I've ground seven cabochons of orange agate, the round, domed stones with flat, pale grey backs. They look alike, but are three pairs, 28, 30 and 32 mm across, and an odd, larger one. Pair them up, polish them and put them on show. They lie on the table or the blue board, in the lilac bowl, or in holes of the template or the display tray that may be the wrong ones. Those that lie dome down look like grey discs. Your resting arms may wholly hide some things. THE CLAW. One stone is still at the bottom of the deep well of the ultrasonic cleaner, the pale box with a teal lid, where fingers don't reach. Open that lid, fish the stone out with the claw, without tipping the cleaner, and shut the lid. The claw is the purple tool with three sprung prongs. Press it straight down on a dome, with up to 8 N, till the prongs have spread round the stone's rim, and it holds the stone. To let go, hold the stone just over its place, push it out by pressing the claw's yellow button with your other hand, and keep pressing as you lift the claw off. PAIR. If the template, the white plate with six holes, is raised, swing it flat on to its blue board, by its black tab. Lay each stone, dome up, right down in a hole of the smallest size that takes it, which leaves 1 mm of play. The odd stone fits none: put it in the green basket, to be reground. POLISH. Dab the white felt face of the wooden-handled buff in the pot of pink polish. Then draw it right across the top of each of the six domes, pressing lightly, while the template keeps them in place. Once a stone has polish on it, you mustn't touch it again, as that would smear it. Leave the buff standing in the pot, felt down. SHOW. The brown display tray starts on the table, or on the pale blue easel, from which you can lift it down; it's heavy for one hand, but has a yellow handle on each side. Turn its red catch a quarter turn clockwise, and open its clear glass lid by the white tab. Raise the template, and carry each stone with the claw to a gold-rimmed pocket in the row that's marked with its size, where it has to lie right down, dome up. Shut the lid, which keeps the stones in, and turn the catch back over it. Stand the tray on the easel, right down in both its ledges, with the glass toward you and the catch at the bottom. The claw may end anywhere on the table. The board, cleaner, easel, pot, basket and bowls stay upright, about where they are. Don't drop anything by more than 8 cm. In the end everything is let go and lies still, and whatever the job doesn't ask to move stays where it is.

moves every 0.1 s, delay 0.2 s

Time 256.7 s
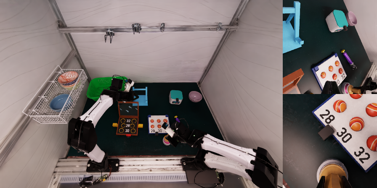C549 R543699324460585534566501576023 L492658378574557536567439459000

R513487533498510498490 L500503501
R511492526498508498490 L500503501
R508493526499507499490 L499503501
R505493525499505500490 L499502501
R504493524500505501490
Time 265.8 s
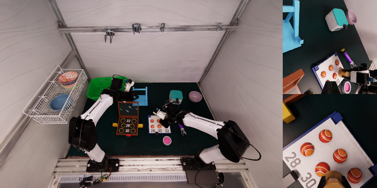C549 R533697352460586532554494584022 L492658378575557534567438459000

R462494508505474518490
R459493508505476517490
R464490507505481514490
R466484510506487511490
R468482511506491509490
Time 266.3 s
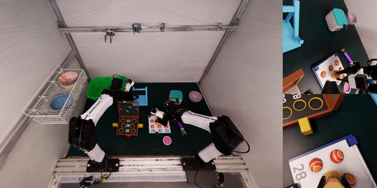C549 R524700354440578520533501594022 L492658378575557534567438459000

R470485511505493507490
R473489508504494505490
R477492506503495504490
R479493505502496504490
R480495506502497504490
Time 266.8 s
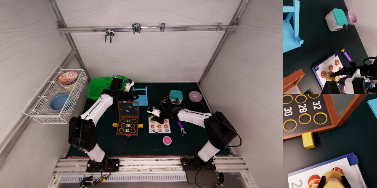C549 R518697357436574519528500596022 L492658378575557534567438459000

R482495506502497504490
R485496505502498504490
R486496505503498504490
R487495504503498504490
R488495503502498504490
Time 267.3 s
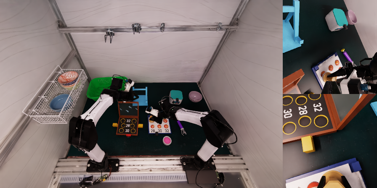C549 R515699358435574518527500596022 L492658378575557534567438459000

R490496502502498503490
R491496502501498503490
R491497501501498502490
R491497501501498502490
R492496501501498502490
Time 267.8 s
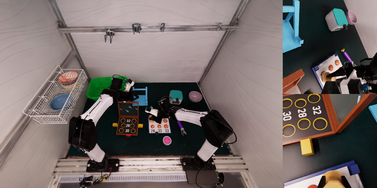C549 R514698358434573519527499596022 L492658378575557534567438459000

R493494502501498503490
R495494503501499502490
R497496501
hold
hold
